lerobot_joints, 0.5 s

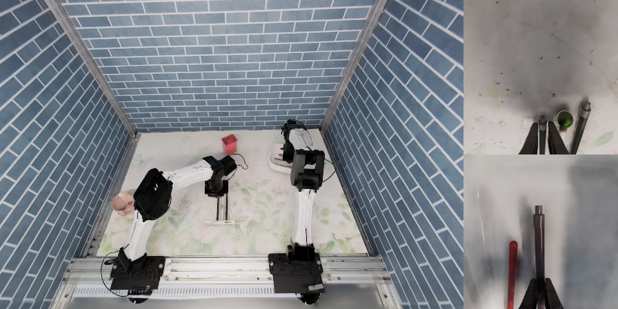R joints -5 138 118 -65 8 100, 482 -376 23, 6 -15 -99, -96 27 -10, 8. L joints -46 128 99 -61 0 -46, 292 -1 19, 0 0 -100, 0 -100 0, 13. Camera -138 -86 882, 62 1 -79, -2 -100 -3
{"right_j1.pos": -4.9, "right_j2.pos": 138.3, "right_j3.pos": 118.0, "right_j4.pos": -65.3, "right_j5.pos": 8.0, "right_j6.pos": 99.8, "right_grip.pos": 8, "left_j1.pos": -46.1, "left_j2.pos": 127.8, "left_j3.pos": 99.2, "left_j4.pos": -61.3, "left_j5.pos": 0.2, "left_j6.pos": -46.4, "left_grip.pos": 14}

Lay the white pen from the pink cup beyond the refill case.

{"right_j1.pos": -5.1, "right_j2.pos": 134.6, "right_j3.pos": 122.9, "right_j4.pos": -72.1, "right_j5.pos": 9.4, "right_j6.pos": 99.1, "right_grip.pos": 3, "left_j1.pos": -38.3, "left_j2.pos": 121.6, "left_j3.pos": 105.0, "left_j4.pos": -71.7, "left_j5.pos": 1.2, "left_j6.pos": -30.0, "left_grip.pos": 14}
